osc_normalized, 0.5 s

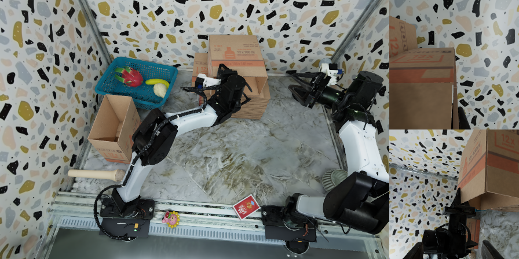R 360 -260 348, 60 80 -9, 14 -21 -97, 60. L 485 -31 287, 98 18 0, 0 -2 100, 3. Camera -146 49 859, 52 2 -86, 5 -100 1

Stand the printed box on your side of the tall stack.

[-0.006, -0.023, 0.040, 0.049, 0.037, 0.014, -0.29, -0.001, 0.001, 0.093, -0.011, 0.003, -0.004, 1.00]
